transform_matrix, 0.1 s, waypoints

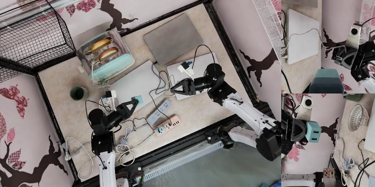R 332 -94 218, 17 98 -14, 22 -18 -96, 13. L 346 89 235, 24 -93 -28, 2 -28 96, 26. Camera 327 70 959, 7 -3 -100, -39 -92 0
right matrix: 0.960 0.223 0.171 0.332 -0.132 -0.179 0.975 -0.094 0.248 -0.958 -0.142 0.218; gripper: 0.013
left matrix: 0.970 0.025 0.241 0.346 0.239 -0.282 -0.929 0.089 0.045 0.959 -0.280 0.235; gripper: 0.026

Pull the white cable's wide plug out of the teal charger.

right matrix: 0.930 0.334 0.153 0.344 -0.013 -0.386 0.922 -0.078 0.367 -0.860 -0.355 0.183; gripper: 0.000
left matrix: 0.967 0.012 0.254 0.360 0.223 -0.521 -0.824 0.148 0.122 0.854 -0.506 0.215; gripper: 0.000
